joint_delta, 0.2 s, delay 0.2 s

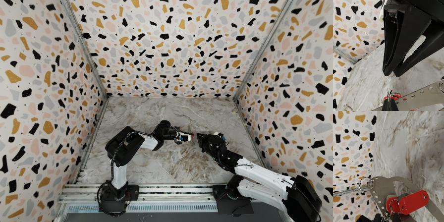R joints 40 55 22 6 18 97, 274 -139 152, 85 31 -42, -38 -18 -91, 13. L joints -42 108 47 48 39 49, 286 -87 146, 15 -97 -17, -76 -1 -65, 2. Camera -144 77 874, 64 -3 -76, -1 -100 3

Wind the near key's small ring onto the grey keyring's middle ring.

R396506414674282592501 L500500500500500500498
